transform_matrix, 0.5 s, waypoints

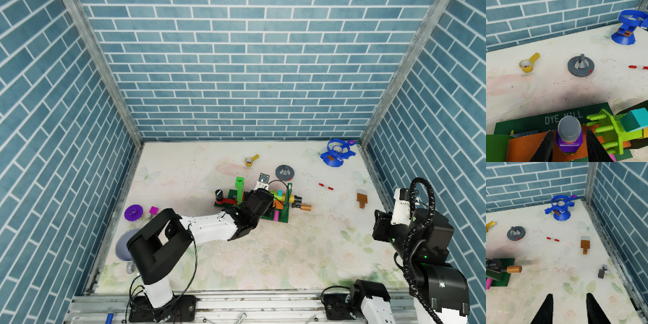R 186 -342 291, 84 -16 -53, -19 -98 0, 32. L 350 -24 139, 81 -32 -49, -37 -93 1, 33. Camera -126 62 903, 64 -1 -77, -1 -100 1
right matrix: 0.515 -0.193 0.835 0.186 -0.104 -0.981 -0.163 -0.342 0.851 -0.003 -0.525 0.291; gripper: 0.032
left matrix: 0.454 -0.367 0.812 0.350 -0.171 -0.930 -0.324 -0.024 0.874 0.009 -0.485 0.139; gripper: 0.033

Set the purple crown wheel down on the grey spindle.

right matrix: 0.514 -0.194 0.835 0.186 -0.104 -0.981 -0.163 -0.342 0.851 -0.003 -0.525 0.291
left matrix: 0.444 -0.360 0.820 0.352 -0.159 -0.933 -0.323 -0.024 0.882 0.013 -0.472 0.146; gripper: 0.032
